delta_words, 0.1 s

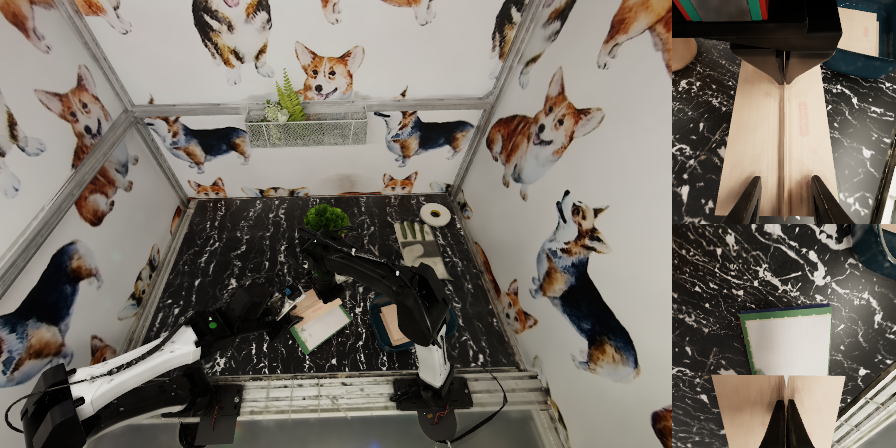R -30 758 361, 4 100 1, 53 -1 -85, 2. L -117 755 306, 63 67 40, 53 0 -85, 37. Camera 884, -1 77 64, 100 1 0

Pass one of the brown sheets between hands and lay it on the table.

R left 1 up 1 near 1 tipleft 1 close 2 L left 2 down 10 near 1 tipnear 1 tipleft 1 close 1
